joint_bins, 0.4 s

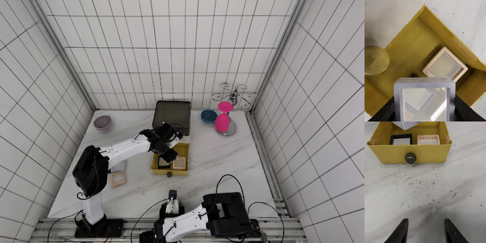R joints 98 107 61 -58 50 109, 89 -24 71, 79 -5 -62, -6 -100 0, 50. L joints -42 111 85 -44 1 6, 328 4 101, 23 -26 -94, -75 -66 0, 69. Camera -127 -62 902, 65 0 -76, 0 -100 0

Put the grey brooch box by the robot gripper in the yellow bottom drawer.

128 128 128 128 128 128 139 128 138 114 152 128 128 161
